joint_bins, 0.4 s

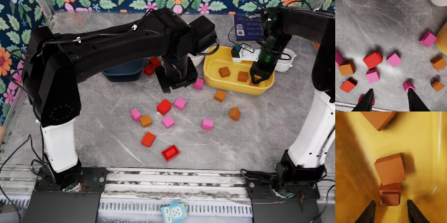R joints 4 114 83 -58 0 -59, 370 -284 46, -1 0 -100, 89 -46 0, 46. L joints -52 109 96 -68 -6 -74, 255 6 137, 16 -4 -99, 36 -93 10, 50. Camera -133 20 693, 48 2 -88, 3 -100 0

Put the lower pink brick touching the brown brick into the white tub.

128 128 128 128 128 128 124 105 124 100 137 122 75 138
